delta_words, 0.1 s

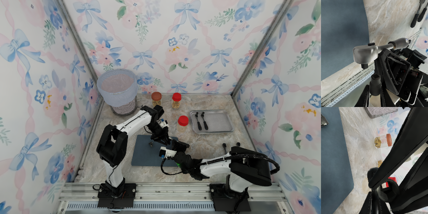R 86 785 360, -27 28 92, 19 -92 34, 10. L 44 754 340, 57 72 -39, 78 -63 -3, 15. Camera 901, 0 78 63, 100 -1 0

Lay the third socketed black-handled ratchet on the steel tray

R right 1 up 5 tipnear 2 ccw 2 tipright 6 close 10 L left 6 down 6 near 1 tipaway 1 cw 1 tipleft 7 close 15
